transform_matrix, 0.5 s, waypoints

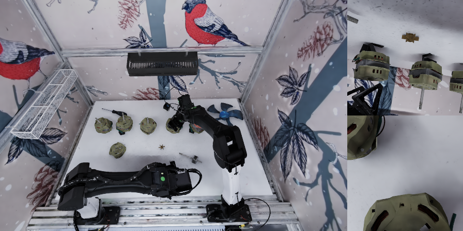R 462 -56 133, 41 47 -78, 84 -53 12, 93. L 179 -7 165, 77 6 -64, -20 97 -14, 63. Camera -121 -56 880, 64 0 -77, -2 -100 -1
right matrix: 0.355 0.841 0.409 0.462 0.705 -0.528 0.474 -0.056 0.614 0.120 -0.780 0.133; gripper: 0.093
left matrix: -0.611 -0.196 0.767 0.179 -0.234 0.970 0.062 -0.007 -0.756 -0.142 -0.639 0.165; gripper: 0.063

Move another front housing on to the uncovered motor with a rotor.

right matrix: 0.374 0.826 0.422 0.465 0.695 -0.550 0.463 -0.058 0.614 0.120 -0.780 0.115; gripper: 0.092
left gripper: 0.064
